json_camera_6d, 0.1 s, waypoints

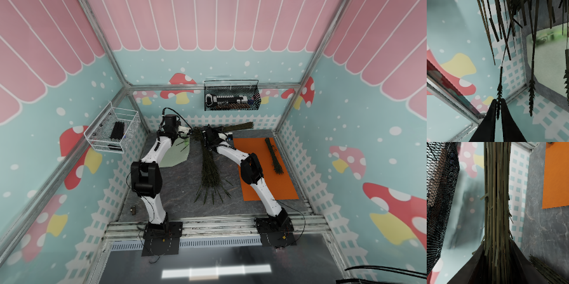R 63 -87 970, 51 -53 68, 14 83 54, 38. L -252 -115 919, -13 -37 92, -29 90 32, 7. Camera 884, 2 -65 -76
{"right": {"position": [0.063, -0.087, 0.970], "rotation": [0.847, 0.180, -0.501, 0.141, 0.832, 0.537], "gripper": 0.038}, "left": {"position": [-0.252, -0.115, 0.919], "rotation": [0.949, 0.223, 0.223, -0.288, 0.901, 0.325], "gripper": 0.007}}

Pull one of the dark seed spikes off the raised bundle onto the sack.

{"right": {"position": [0.057, -0.084, 0.972], "rotation": [0.860, 0.178, -0.478, 0.130, 0.830, 0.542], "gripper": 0.000}, "left": {"position": [-0.289, -0.117, 0.907], "rotation": [0.951, 0.216, 0.222, -0.282, 0.899, 0.335], "gripper": 0.000}}
